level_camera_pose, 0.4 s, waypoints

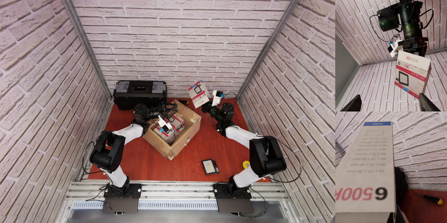R 221 608 591, -54 -3 84, 74 45 50, 3. L 50 567 477, 97 -17 17, 11 94 32, 70. Camera 893, 1 78 63, 100 -2 0
R555652398446497584574545550003 L512642369597483517511594532070

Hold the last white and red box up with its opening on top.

R543645376426493567530585542001
